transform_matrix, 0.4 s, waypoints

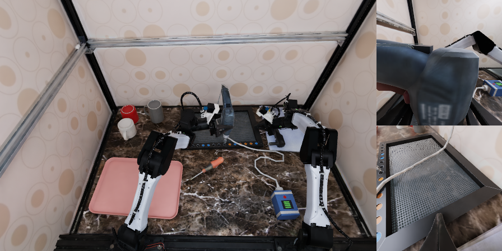R 568 -248 33, 32 74 -59, 91 -40 -1, 0. L 467 -64 198, 8 -99 12, -100 -9 -4, 76. Camera -143 84 877, 65 3 -76, 2 -100 -3
right matrix: 0.242 0.915 0.323 0.568 0.534 -0.404 0.743 -0.248 0.810 -0.007 -0.587 0.033; gripper: 0.000
left matrix: -0.053 -0.995 0.085 0.467 0.116 -0.090 -0.989 -0.064 0.992 -0.043 0.120 0.198; gripper: 0.076

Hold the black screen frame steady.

right matrix: 0.270 0.911 0.313 0.565 0.555 -0.412 0.723 -0.250 0.787 -0.021 -0.617 0.021
left matrix: -0.049 -0.997 0.066 0.467 0.116 -0.071 -0.991 -0.082 0.992 -0.041 0.119 0.199; gripper: 0.036
